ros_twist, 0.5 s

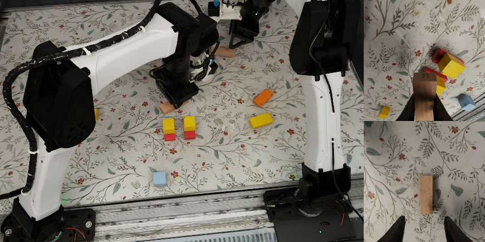R 483 -204 71, 4 33 -94, 98 -19 -3, 51. L 264 -9 95, -3 5 -100, -88 -47 1, 24. Camera -114 11 708, 46 -5 -88, -10 -100 0

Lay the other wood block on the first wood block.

right_twist: {linear: {x: 0.000, y: 0.000, z: 0.000}, angular: {x: 0.00, y: 0.00, z: 0.00}}
right_gripper: {position: 0.050}
left_twist: {linear: {x: -0.044, y: -0.007, z: -0.012}, angular: {x: -0.01, y: 0.00, z: -0.54}}
left_gripper: {position: 0.017}
